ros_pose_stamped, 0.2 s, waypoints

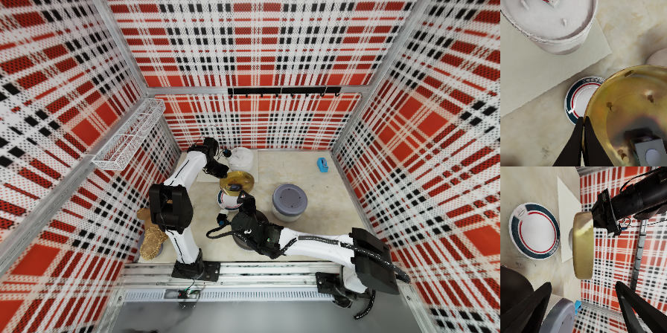R 246 120 204, 90 31 -31, 32 4 95, 87. L 406 239 153, 22 -30 -93, -44 -88 18, 4. Camera -49 62 796, 64 6 -77, 8 -100 -1
right_pose: {position: {x: 0.2458, y: 0.1204, z: 0.2040}, orientation: {x: 0.491, y: 0.645, z: 0.489, w: 0.322}}
right_gripper: {position: 0.0875}
left_pose: {position: {x: 0.4065, y: 0.2392, z: 0.1529}, orientation: {x: 0.958, y: -0.213, z: 0.142, w: 0.126}}
left_gripper: {position: 0.0038}

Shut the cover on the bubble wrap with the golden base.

right_pose: {position: {x: 0.2461, y: 0.1198, z: 0.2052}, orientation: {x: 0.489, y: 0.642, z: 0.493, w: 0.324}}
right_gripper: {position: 0.0882}
left_pose: {position: {x: 0.4062, y: 0.2392, z: 0.1579}, orientation: {x: 0.957, y: -0.214, z: 0.146, w: 0.127}}
left_gripper: {position: 0.0000}
